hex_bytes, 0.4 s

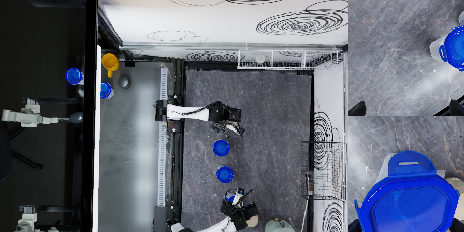R 287 1865 -437, 6 100 -1, 96 -6 -28, 93. L 238 1783 0, 29 93 -22, -59 -1 -81, 94. Camera 2016, -1 100 2, 100 1 0

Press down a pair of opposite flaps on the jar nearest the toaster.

7F57F274D796855802002800800800800800800000
